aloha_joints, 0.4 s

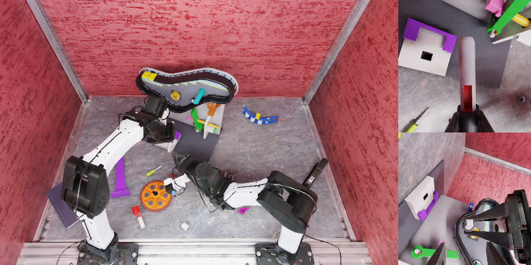R joints 56 104 44 49 15 -105, 314 74 156, 75 63 -18, -7 36 93, 42. L joints -22 104 89 -49 11 -24, 395 108 161, 32 -34 -88, -8 -94 34, 20. Camera -132 21 962, 57 -3 -82, -1 -100 3
[-0.387, 1.813, 1.546, -0.850, 0.187, -0.422, 0.22, 0.979, 1.816, 0.769, 0.852, 0.263, -1.830, 0.46]

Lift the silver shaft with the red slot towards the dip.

[-0.387, 1.813, 1.542, -0.850, 0.187, -0.422, 0.00, 0.980, 1.830, 0.787, 0.851, 0.270, -1.828, 0.45]
